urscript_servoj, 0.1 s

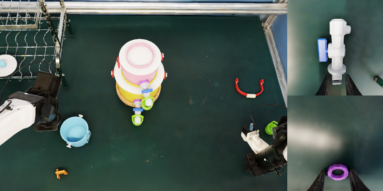R joints -30 78 32 -45 0 -47, 151 -392 13, -1 1 -100, 28 -96 -1, 43. L joints -14 98 52 -29 -11 -106, 326 259 24, 28 14 -95, 96 5 29, 28. Camera -4 4 866, 43 -6 -90, -3 -100 5
servoj([-0.5162, 1.3595, 0.5582, -0.7860, -0.0005, -0.8145]) # right
rq_move(139) # right
servoj([-0.2444, 1.7082, 0.9015, -0.5147, -0.1962, -1.8551]) # left
rq_move(180) # left

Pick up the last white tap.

servoj([-0.5173, 1.3690, 0.5558, -0.7723, 0.0005, -0.8154]) # right
rq_move(136) # right
servoj([-0.2350, 1.7089, 0.8913, -0.5004, -0.2073, -1.8480]) # left
